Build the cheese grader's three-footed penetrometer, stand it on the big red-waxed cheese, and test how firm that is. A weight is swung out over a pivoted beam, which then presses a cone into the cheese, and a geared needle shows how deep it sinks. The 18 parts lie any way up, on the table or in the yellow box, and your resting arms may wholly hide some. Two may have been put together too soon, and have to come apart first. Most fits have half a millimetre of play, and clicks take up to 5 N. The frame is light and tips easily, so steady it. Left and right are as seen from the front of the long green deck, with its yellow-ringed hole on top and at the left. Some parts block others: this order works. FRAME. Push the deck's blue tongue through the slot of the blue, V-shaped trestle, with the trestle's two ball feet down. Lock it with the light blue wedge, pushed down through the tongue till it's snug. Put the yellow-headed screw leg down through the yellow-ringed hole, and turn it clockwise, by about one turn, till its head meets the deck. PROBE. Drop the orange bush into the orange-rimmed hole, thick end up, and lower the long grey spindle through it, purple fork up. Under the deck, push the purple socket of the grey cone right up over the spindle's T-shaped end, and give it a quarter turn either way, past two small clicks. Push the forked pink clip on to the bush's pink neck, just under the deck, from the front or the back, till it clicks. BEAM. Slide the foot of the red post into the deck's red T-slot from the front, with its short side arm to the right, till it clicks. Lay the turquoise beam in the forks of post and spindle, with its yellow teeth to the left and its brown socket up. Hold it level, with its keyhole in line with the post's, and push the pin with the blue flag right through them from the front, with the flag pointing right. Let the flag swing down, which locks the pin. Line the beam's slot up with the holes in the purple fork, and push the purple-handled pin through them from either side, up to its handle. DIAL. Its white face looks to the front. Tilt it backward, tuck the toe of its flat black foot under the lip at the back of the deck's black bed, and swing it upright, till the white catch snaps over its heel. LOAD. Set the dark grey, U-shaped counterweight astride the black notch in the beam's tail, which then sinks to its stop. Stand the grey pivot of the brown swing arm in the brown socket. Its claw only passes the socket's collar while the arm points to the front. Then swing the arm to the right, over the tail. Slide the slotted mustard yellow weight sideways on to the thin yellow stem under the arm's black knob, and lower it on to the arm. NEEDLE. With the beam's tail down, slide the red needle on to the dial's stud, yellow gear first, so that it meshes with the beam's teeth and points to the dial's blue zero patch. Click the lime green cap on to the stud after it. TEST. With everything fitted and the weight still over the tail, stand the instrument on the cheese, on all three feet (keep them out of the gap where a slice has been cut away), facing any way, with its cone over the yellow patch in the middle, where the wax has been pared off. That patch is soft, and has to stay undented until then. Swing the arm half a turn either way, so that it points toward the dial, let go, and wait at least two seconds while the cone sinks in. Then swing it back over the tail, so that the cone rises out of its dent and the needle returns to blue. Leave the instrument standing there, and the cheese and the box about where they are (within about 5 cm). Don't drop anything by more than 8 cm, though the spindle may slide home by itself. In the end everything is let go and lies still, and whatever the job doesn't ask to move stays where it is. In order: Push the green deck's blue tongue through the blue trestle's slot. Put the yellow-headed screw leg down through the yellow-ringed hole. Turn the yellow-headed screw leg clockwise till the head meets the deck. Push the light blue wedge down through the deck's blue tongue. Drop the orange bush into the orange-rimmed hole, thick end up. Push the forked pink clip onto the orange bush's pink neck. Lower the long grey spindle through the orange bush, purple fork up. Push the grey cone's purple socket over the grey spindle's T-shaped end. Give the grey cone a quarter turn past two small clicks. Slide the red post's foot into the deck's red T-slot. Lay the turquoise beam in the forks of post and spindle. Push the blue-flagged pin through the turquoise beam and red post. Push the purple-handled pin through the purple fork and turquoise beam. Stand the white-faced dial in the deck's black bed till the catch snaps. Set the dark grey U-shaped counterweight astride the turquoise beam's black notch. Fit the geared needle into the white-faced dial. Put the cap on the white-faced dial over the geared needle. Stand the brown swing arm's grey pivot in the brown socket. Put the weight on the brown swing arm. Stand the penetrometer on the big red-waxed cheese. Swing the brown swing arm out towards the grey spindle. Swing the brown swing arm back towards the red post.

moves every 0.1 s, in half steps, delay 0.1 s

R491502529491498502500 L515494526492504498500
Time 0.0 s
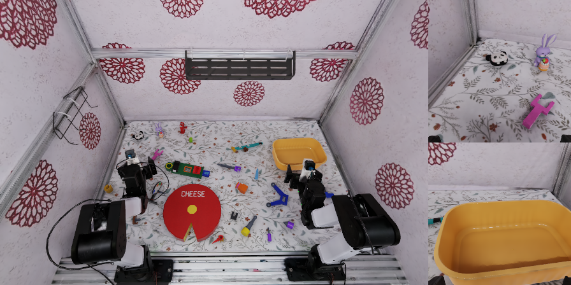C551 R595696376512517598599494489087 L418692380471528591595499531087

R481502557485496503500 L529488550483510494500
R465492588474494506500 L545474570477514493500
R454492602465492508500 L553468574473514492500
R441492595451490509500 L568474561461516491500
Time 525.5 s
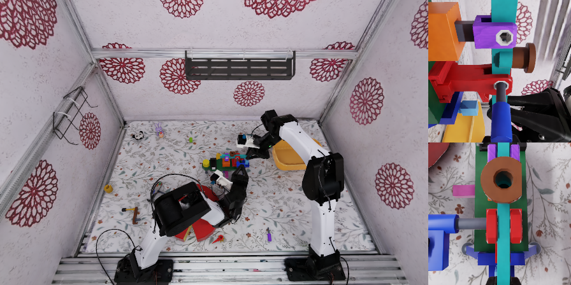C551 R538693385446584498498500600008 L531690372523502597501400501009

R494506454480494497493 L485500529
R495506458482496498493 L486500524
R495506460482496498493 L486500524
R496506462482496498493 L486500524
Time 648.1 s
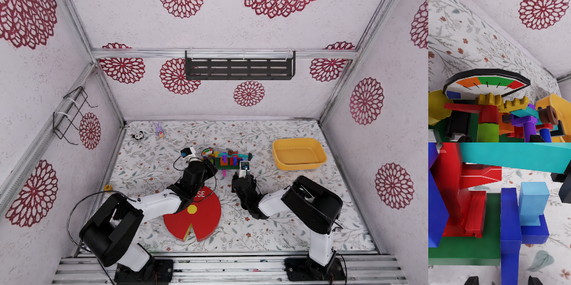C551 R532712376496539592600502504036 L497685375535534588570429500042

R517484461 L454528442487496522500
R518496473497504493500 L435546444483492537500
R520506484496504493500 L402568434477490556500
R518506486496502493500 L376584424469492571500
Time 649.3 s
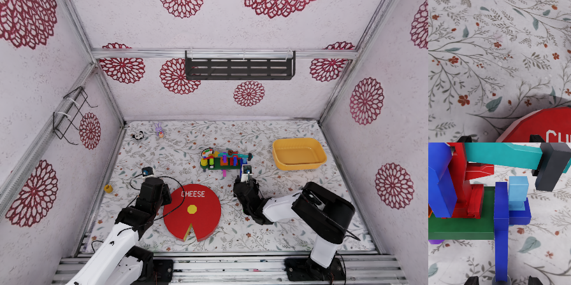C551 R534709370497540592600500503036 L445695346495567574597485520042

L399596388443534516500
L422588396452540505500
L452570415466542496500
L474558434475542492500
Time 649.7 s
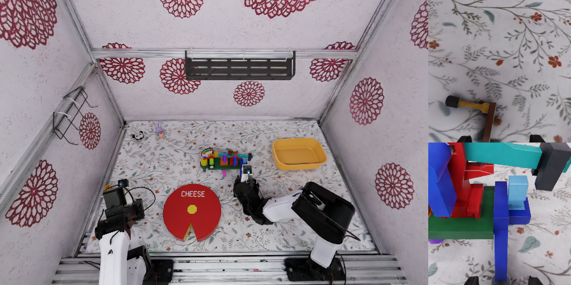C551 R534709370497540592600500503036 L420703331485581557597501524042

L509544461484540490500
L529530482492534490500
L534518494496526489500
L530516493496516489500
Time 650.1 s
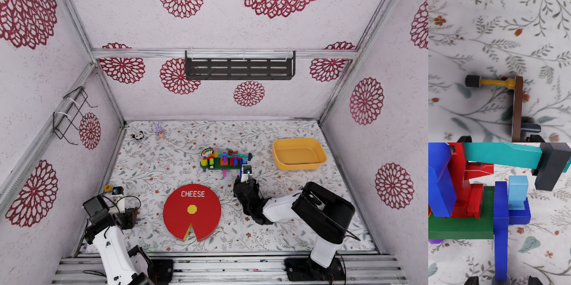C551 R534709370497540592600500503036 L415708326491585552599503512042

L527516492496510489500
L525516491497506487500
L521516490496504489500
L516516491496502491500
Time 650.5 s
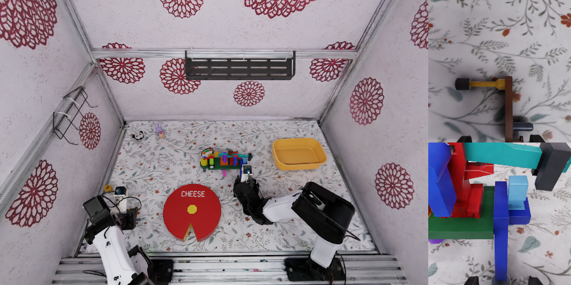C551 R534709370497540592600500503036 L418708326495585553600502506042

L510512494496500493500
L503506497
hold
hold
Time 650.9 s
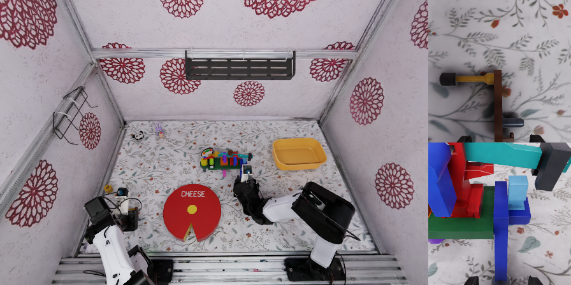C551 R534709370497540592600500503036 L420710325499586551600498505042

L496498501
L496498501
L496498501
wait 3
L498512510
L498524516
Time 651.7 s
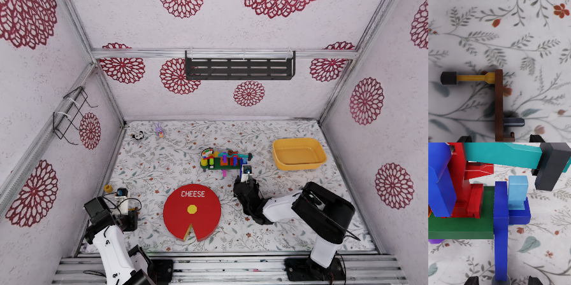C551 R534709370497540592600500503036 L419710325499586551600498506042

L498524516
L496526518
L491520521503498505500
L492518519503498505500
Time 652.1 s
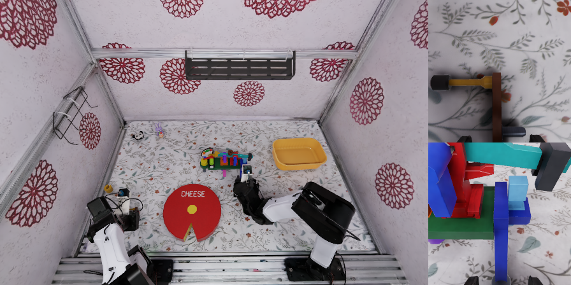C551 R534709370497540592600501503036 L420714326501587550600496505042

L492518517501496504500
L492514515503496507500
L492516515501498506500
L493512511
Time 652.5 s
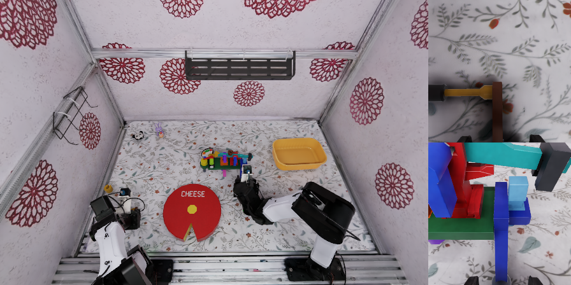C551 R534709370497540592600501503036 L420717328501586550600496505042

L493512513
L493514513
L494514509
L494508507
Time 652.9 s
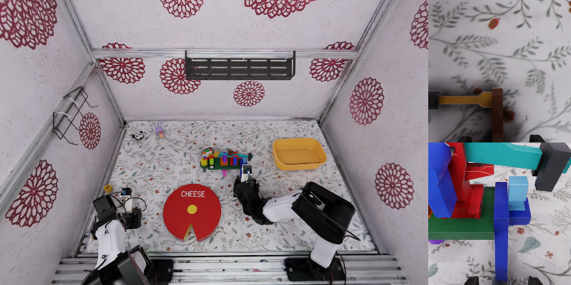C551 R534709370497540592600501503036 L419719329501587549600496505042

L495502505
L495502503
L498502501
hold
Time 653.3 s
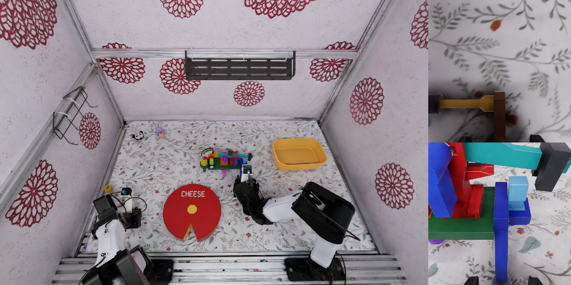C551 R534709370497540592600501503036 L419720330500587550600496506042

L498502501501498502460
L498502501501498502460
L498500501501498502478
L500500500500498500493
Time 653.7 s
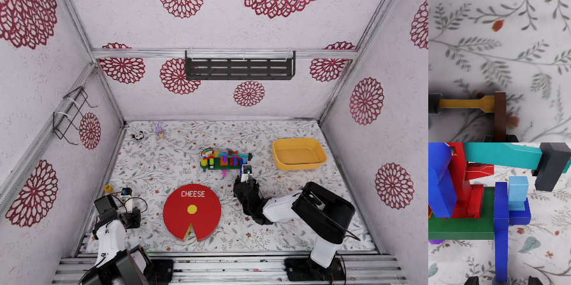C551 R534709370497540592600501503036 L419720330499587550600498506008

L500500500500500500493
L500500500500500500493
hold
R512474482497492495500 L500488500
R525448465496486491500 L500476500
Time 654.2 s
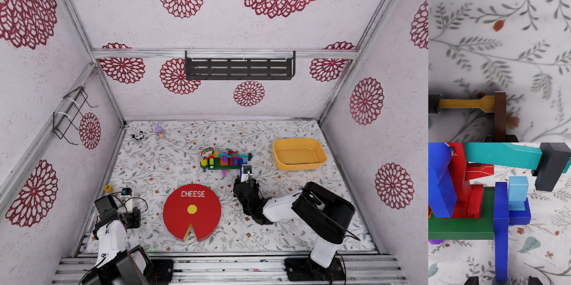C551 R534709370497540592600501503036 L419720330498587550600498507008

R528406459494470482500 L500464500
R522384466492458473500 L500454502
R511384480489444460500 L517448516508514508493
R504394491487436450500 L539448527515528514493
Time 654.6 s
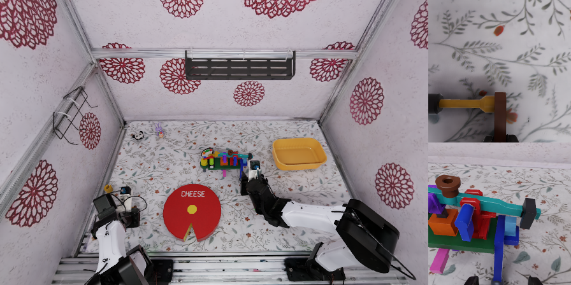C551 R537688365485536592599500516036 L419716330498586551600499506008

R485396503492428447500 L566442542527546525493
R474396506496420446500 L580434552536556531493
R464398512506416446500 L589428560542562539493
R457396519512414447500 L589428566547566544493
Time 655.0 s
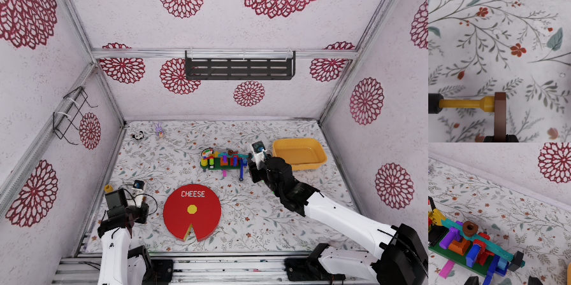C551 R538664368466537587589481542036 L431707337503577564597512481008

R444410528519418455500 L588424572553564547493
R435430540520424459500 L585418577561564549493
R436474545514440466500 L588408582568562551493
R440498546510454476500 L589400586573562550493
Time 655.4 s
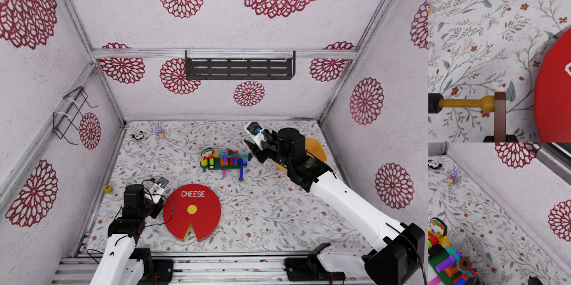C551 R532645376446534577565459564036 L447697346516562577579539453008

R459512527504470484500 L592398589577560551493
R476510513502480490500 L596392590581560550493
R491502504501488496500 L600382589590560547493
R495498505500492498500 L607370586594562544493
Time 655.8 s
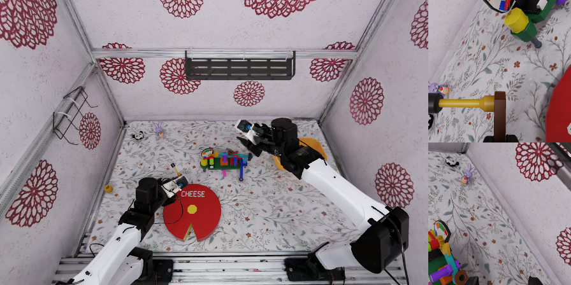C551 R526646379438537570551452571036 L462690357531544584549568446008

R496498507 L614354586603562542493
R498498508 L620338585608564539493
R498500508 L623330582615562535493
R499506506 L623336574616560533493
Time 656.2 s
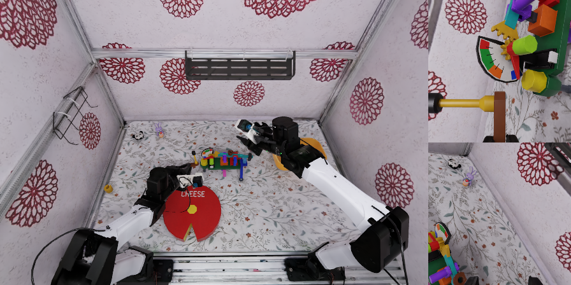C551 R526645380437536569550451571036 L479681370550524583516592463008

R498508501 L622346565616556529493
R500506500 L622352559617554527493
L614362549614548522493
L604374540607544519493
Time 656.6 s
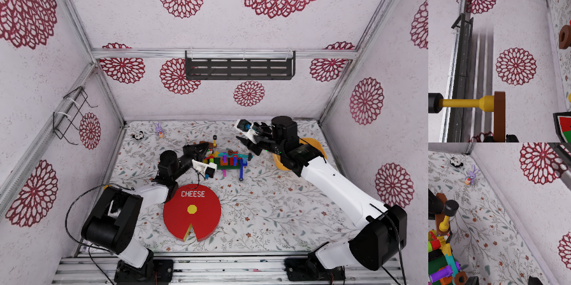C551 R526646380436537568549451573036 L497665384571496570498600508008

L584396526593536513493
L570416518580528510493
L544446504554518508493
L526468496534512506493
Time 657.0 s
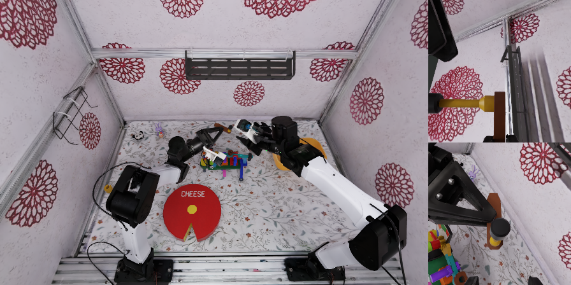C551 R526646380436537568549451573036 L510651390583475550497588548008

L510482492518506502493
L507488497512504501493
L504490501508502500493
L503492503506500499493
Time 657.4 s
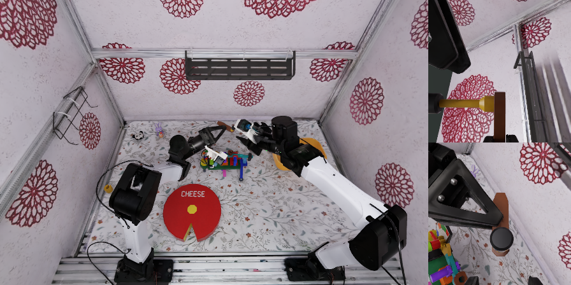C551 R526646380436537568549451573036 L512649389585473545498583555008

L503494505
L503498505
hold
hold
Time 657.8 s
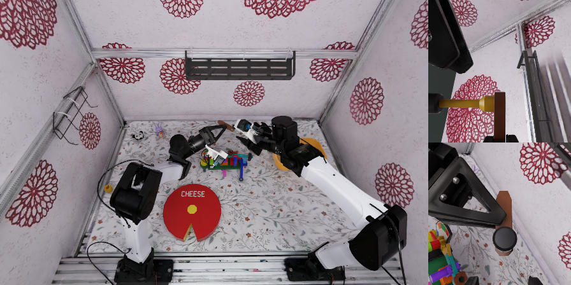C551 R526646380436537568549451573036 L512648390585471544498582557008

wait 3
R489504512
R480510522502502499500
R482510523
R478512526
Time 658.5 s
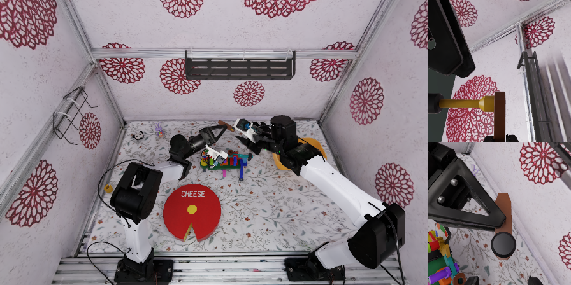C551 R525647382437538568549451573036 L512648390585471544498582557008

R476506523
R475498519
R476500517
R476500513
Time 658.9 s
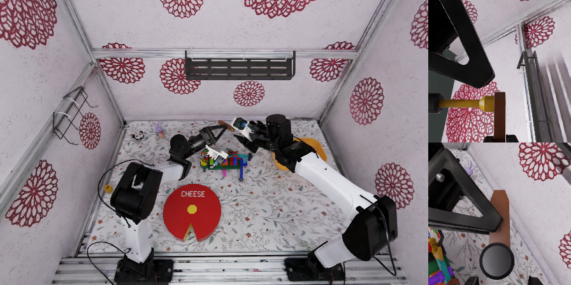C551 R524649385438539568549451572036 L512648390585471544498582557008

R474500515
R477500511
R477500511
R476500513
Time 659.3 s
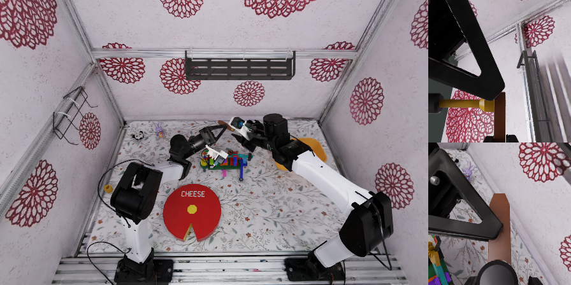C551 R522650387438538568549451572036 L512648390585471544498582557008

R477498511
R480500508
R483498502
R485496501
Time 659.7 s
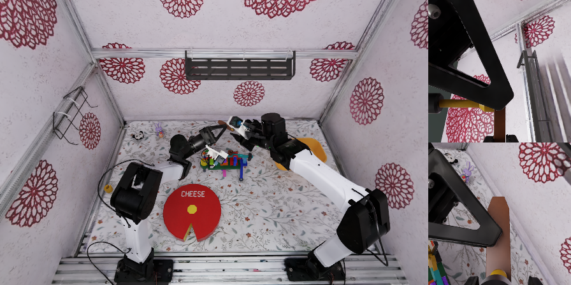C551 R521650388438538569549451572036 L512648390585471544498582557008

R485496501
R485496501
R487498501
R493500503
